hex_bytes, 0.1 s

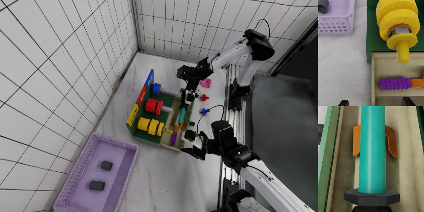R 141 737 434, -31 71 -63, -94 -15 30, 25. L 110 648 183, -77 59 25, 31 0 95, 49. Camera 798, 0 86 50, 100 1 0

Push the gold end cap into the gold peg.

7D17FD82A800800800FFF800800800800800800769
